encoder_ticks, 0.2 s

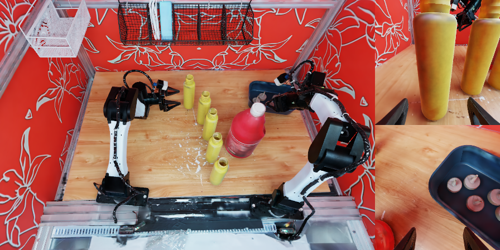R joints -12 101 77 -38 -31 -35, 425 -306 141, 49 43 -76, 54 -83 -12, 54. L joints 0 142 71 73 80 -3, 464 131 77, 16 -99 1, -99 -16 2, 75. Camera -165 44 871, 51 3 -86, 8 -100 1
1911,3199,2923,1616,1693,1650,54,2045,3669,2858,2875,2955,2016,75

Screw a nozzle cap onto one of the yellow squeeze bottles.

1932,3330,3121,1493,1856,1691,55,2044,3680,2857,2905,2934,2007,76
